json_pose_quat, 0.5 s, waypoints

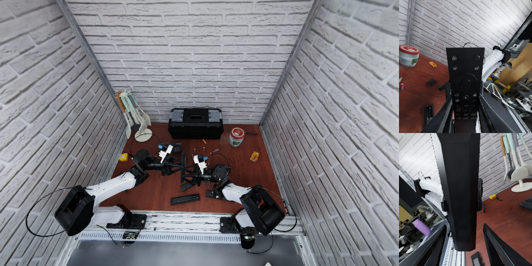R 193 -10 234, 7 99 9, 86 -1 -51, 65. L 215 2 276, -1 -100 1, -88 1 48, 40. Camera -112 -102 932, 63 2 -77, 3 -100 -1
{"right": {"position": [0.193, -0.010, 0.234], "rotation": [0.630, -0.596, -0.313, -0.386], "gripper": 0.065}, "left": {"position": [0.215, 0.002, 0.276], "rotation": [0.612, 0.605, -0.360, 0.359], "gripper": 0.040}}

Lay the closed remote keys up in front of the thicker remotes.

{"right": {"position": [0.212, -0.055, 0.217], "rotation": [0.578, -0.624, -0.389, -0.354], "gripper": 0.063}, "left": {"position": [0.238, 0.048, 0.241], "rotation": [0.546, 0.659, -0.413, 0.311], "gripper": 0.030}}
